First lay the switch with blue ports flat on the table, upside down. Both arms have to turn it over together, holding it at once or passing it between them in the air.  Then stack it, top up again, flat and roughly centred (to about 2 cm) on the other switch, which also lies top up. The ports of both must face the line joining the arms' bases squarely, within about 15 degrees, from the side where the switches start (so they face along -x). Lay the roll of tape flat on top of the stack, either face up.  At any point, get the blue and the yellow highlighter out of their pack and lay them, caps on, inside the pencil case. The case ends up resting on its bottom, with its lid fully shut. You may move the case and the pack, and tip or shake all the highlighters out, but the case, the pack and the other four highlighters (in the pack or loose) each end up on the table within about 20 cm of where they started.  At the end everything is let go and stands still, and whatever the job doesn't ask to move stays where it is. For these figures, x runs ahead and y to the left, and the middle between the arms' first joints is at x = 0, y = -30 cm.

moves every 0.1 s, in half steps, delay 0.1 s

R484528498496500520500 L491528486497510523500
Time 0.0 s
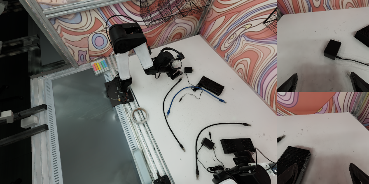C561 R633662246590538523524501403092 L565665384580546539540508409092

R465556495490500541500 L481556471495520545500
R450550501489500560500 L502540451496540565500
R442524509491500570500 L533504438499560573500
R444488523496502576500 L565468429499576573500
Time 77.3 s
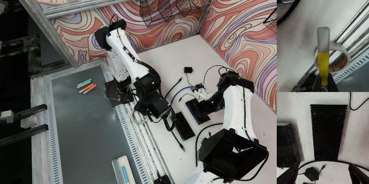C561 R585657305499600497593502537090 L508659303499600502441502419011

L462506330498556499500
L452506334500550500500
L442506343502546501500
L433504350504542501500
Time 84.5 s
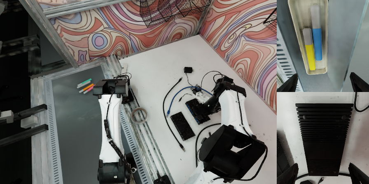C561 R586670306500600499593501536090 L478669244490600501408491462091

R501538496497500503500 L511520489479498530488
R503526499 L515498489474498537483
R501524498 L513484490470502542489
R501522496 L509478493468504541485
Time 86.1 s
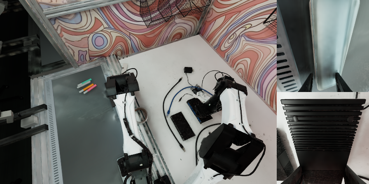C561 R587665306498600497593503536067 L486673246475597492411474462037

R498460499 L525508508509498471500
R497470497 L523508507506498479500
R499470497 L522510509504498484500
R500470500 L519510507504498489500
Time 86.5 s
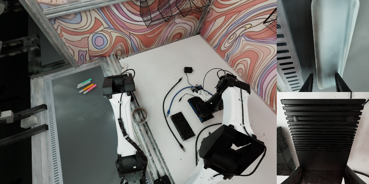C561 R587663306498600496593503536067 L486672246483598494409482462037

R499470502 L519510507504498491500
R501472503 L519510507504498491500
R501476503 L519510507504498491500
R499482502 L517510507504498491500
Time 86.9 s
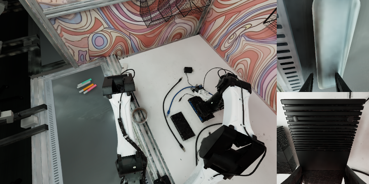C561 R587662306498600496593503536067 L487672246484598494409483461037

R500486500 L514510508504498491500
R500486500 L512510507503500493500
R502488501 L512510507502500494500
R502490501 L512510507502500494500
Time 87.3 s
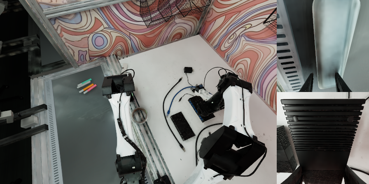C561 R587660306499600497593502536067 L487672246485599494409484462037

L512510509504500495500
L512510509504500495500
L510510508504500495500
L510510506502500494500
L510510506502500494500
L510510506502500494500
L512510509504500495500
L512510509504500495500
L512510509504500495500
L510510506502500494500
R501492529525508503490 L509502514507500494500
R504480560550516505490 L508492523510500496500
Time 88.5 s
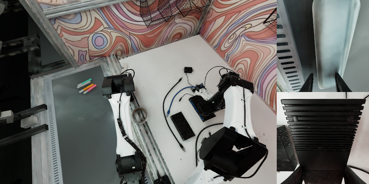C561 R587659306499600498593502536067 L487672246485599494409484462037

R498450570582528511490 L509470521509500495500
R497416577607536517490 L506450517507500499500
R492390568627534523490 L499442497499500504500
R491374570637530524490 L494438476486500507500
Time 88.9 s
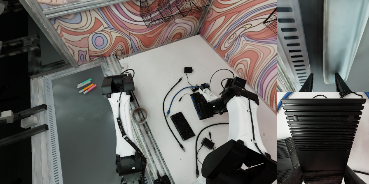C561 R584654308495594533598498519067 L489670248491600499408491461037

R486378563641514524490 L497444480473496513500
R480380556642502522490 L503446488462494519500
R474392543636486516490 L523426529442486526507
R465394529634474510490 L540400555423480530507
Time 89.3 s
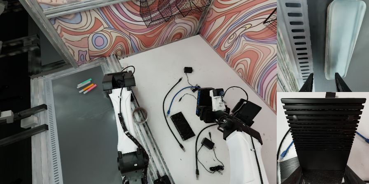C561 R581647308493564576600505505067 L492668251488599492411486457040

R455408514626460503490 L559384579408474526511
R447418498622450497490 L570378578397472519507
R444448488610442494490 L575384575394472507510
R443486481597436496490 L580390575394474496507
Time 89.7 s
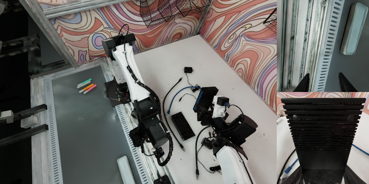C561 R579642311485531594599508514067 L506656274488589455426462444053

R450526480571444500490 L588388570394476475511
R460548477552452504490 L597380569392478457507
R462532476539462499490 L604374568399484434510
R467506480531472493490 L613370569409490414507
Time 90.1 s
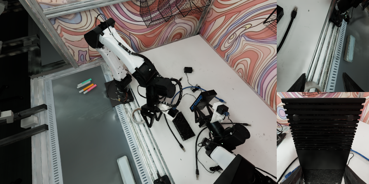C561 R577651310469511594595513529067 L524648294517563424439446442066

R474474485527480487490 L608368563427502398510
R480464490523486486490 L603366561441512384507
R486480492517490490490 L599378555459524376510
R490490492512494492490 L596392556476534372507
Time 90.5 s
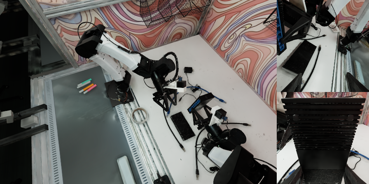C561 R574649309463504593593508536067 L545640309547530417431454444079

R492496493509496493490 L600416551488540379510
R494500493507498494490 L610432555497544384506
R495502496504498495490 L600436542502540404506
L577438529506534421500
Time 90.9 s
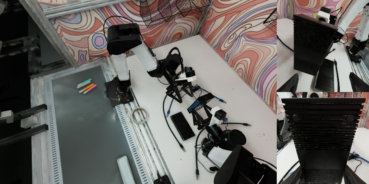C561 R573648309462502592592505538067 L567642320549509413417472451089

L520436504507528438500
L490444492507526451500
L475458488506522464500
L477464488506520470500
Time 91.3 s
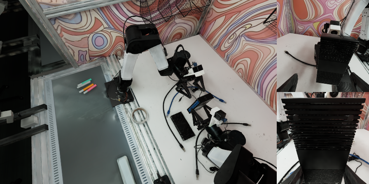C561 R573647308461501592592503539067 L573637322545503411412487455091

L478468489504518474500
L478468489505518476500
L482472491504514478500
L486478492502512484500
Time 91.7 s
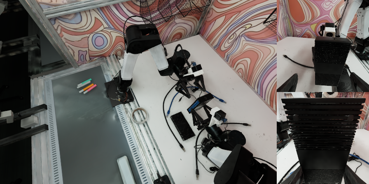C561 R573647308461501592592504539067 L571636321541501409409493459091

L489482496502508490500
L494488498500504494500
L498494499
L500496500
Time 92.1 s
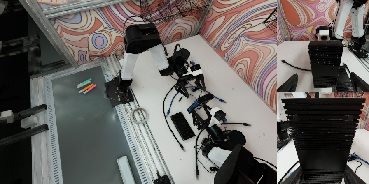C561 R573647308461501592592503539067 L570634320537500407407499463091

hold
hold
hold
hold
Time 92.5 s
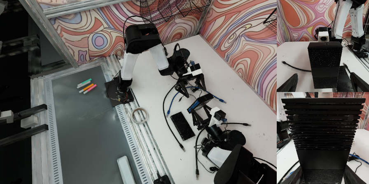C561 R573648308461502592592503539067 L570633320537500407407499463091

hold
hold
L512504492500494500500
L520504482501490498500
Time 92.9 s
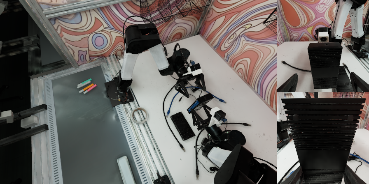C561 R573648308461502592592504539067 L570633320538500408408499462091

L528512457501490498500
L529520434
L525524437500498500500
L523528453501500503500
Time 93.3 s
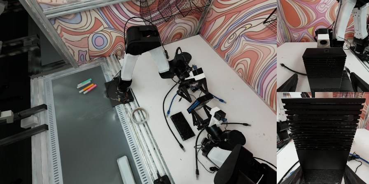C561 R573648308461502592592504539067 L572634311538499408408499462091

L517524479
L512516492
L510516497
L509518499
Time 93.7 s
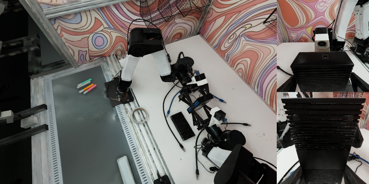C561 R573648308461502592592504539067 L573635308539500408408499461091

L507518499502500501464
L507518499502500501464
L507516499502500501481
L504516500502500501489
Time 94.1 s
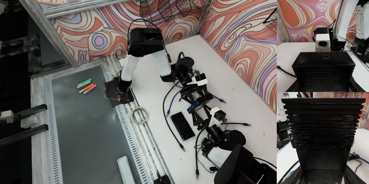C561 R573648308461502592592504539067 L574635308539500408408499461066

L503516499501500503489
L500514500501500503489
R496498499501498503526 L500512500
R496498499499498502526 L500512500
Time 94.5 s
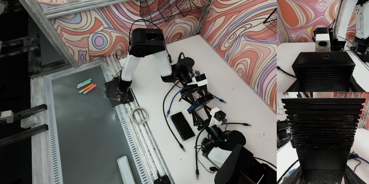C561 R574648308462502592592503538073 L574636308538500408408500462066

R499504482497496503519 L498508499
R502512468491494505500 L496492499
R510524437481500516500 L496486499
R520528413471510525500 L496484499
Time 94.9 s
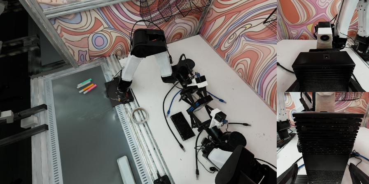C561 R575650305462504592592508538091 L575639308539502408408497461066

R478530403449522540495 L496486499
R436534406432530552495 L496486499
R386540418416528555489 L499494502499498502490
R364552424404526552491 L503502503500496506490
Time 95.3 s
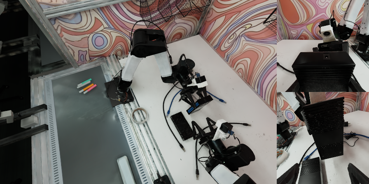C561 R569649290473520594593531520084 L575639308539502408408497461066

R353558432394514539488 L500518506506486524490
R348564428386506532492 L497538507509478542490
R350556440381492513488 L475546509523468561490
R356534451384480493492 L460550510536462572490
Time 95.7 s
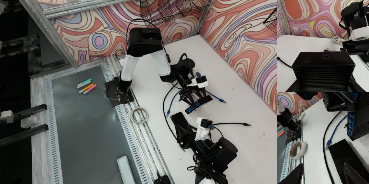C561 R544651285467555577588546505069 L574640309546510412413487453066

R370528465393472472489 L440552510553464577490
R383534468398466459492 L428560512565470580490
R389540475405462442488 L430566513581482578490
R393534483413456431492 L429560515592492576490
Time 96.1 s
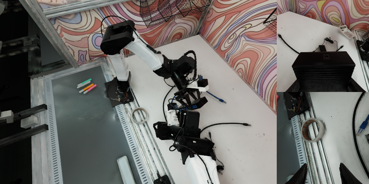C561 R519652287465587534594534510054 L566640307550545425426477437066

R387526502431454425489 L432558509604510569490
R388522516445456426493 L432558509610522565490
R408518519465466443493 L440576504613534562490
R430512519479476461500 L442584505614542559490
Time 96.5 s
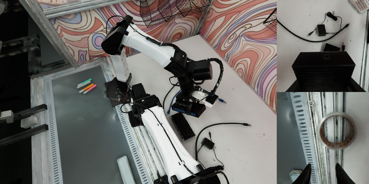C561 R493657295490599503594509533043 L562642300529583453424490436067

R477502499486490475500 L455582495605548549490
R507496488490498483500 L466576488596552540490
R520496478490502487500 L478562485570542530490
R517496479490502492500 L487548484548530521490
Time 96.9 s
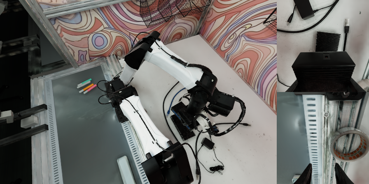C561 R488657298497600501593502538042 L561653290507599489410501455067

R516496483492500493500 L483528506530516516490
R513496484491500494500 L484512519521508513490
R510496487493500495500 L483506527516504513490
R506496491 L483508526513502512490
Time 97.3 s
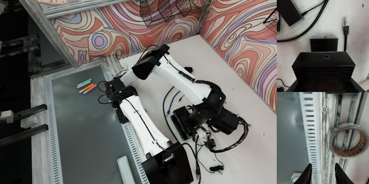C561 R490657296499600498593501537042 L561655288505600496407503462067

R503498497 L485508522511502511490
L485510522511500511490
L486510518511500511490
L490508515507500509490
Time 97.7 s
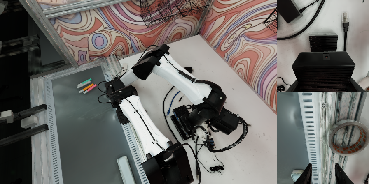C561 R490657295500600497593501537042 L560655289503600499407502463067

L494506510506500507490
L495502507
hold
hold
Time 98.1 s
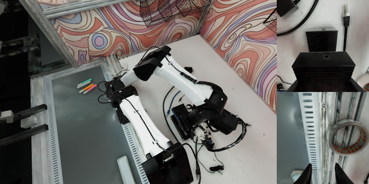C561 R490657295500600497593501537042 L559656290500600501407500463067

hold
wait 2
L515518484497498497490
L528538468495498496490
L531554465495498496490
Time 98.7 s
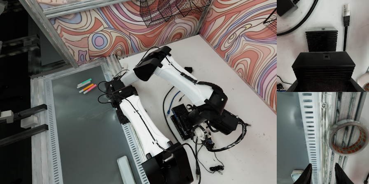C561 R490657295500600497593501537042 L560658290499600502407500463067

L529562466
L515548478497498497490
L505534487
L497520492
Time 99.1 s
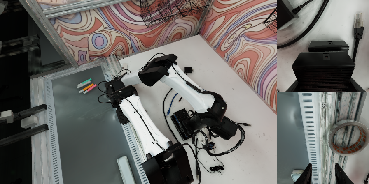C561 R490657295500600497593501537042 L564666287500600501407501463067

L491516496499498502490
L493508497
L493508497
L493506497
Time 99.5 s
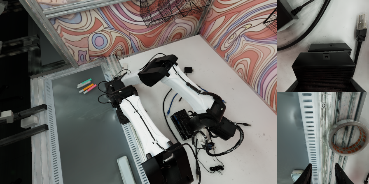C561 R490657295500600497593501537042 L564667287500600501407500463067

L493506497
L489506500501498503519
L487506501503498503519
L483488506504500506516
L478472511505500509500
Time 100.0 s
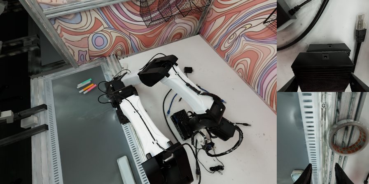C561 R490657295500600497593501537042 L563667287499600502407500463085

R496500505502494501500 L486438514500498504505
R494500510506488502500 L501406509494496498500
R501522524507464503500 L504398538485486490500
R507544535510442502500 L500398571478480485500
